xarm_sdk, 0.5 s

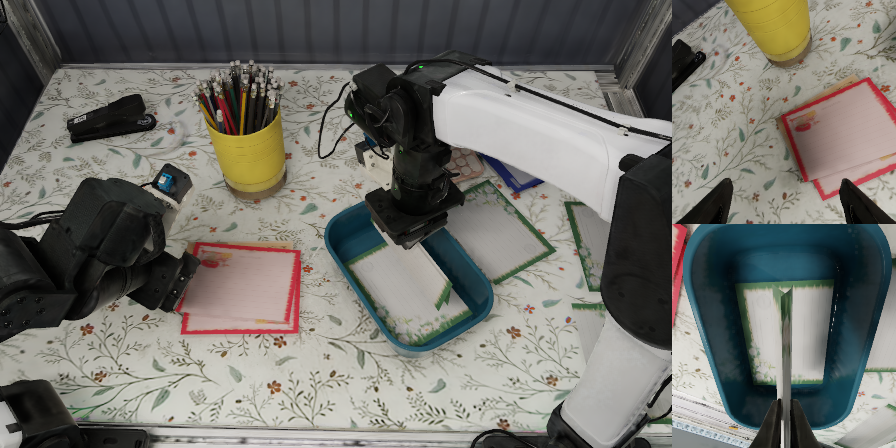R 252 -118 130, 0 -1 -100, 50 -86 1, 6. L 217 191 156, 69 -7 -72, -41 -86 -30, 74. Camera -129 -41 704, 57 3 -82, 2 -100 -2
right.set_servo_cartesian([252.3, -118.4, 129.6, 179.5, 0.6, 30.2])
right.set_gripper_position(58)
left.set_servo_cartesian([217.5, 190.8, 155.7, -157.6, -38.6, -39.6])
left.set_gripper_position(707)

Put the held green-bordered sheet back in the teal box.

right.set_servo_cartesian([250.2, -118.2, 65.7, 179.7, 1.1, 31.6])
right.set_gripper_position(0)
left.set_servo_cartesian([250.6, 242.0, 151.2, -158.0, -32.5, -49.6])
left.set_gripper_position(717)
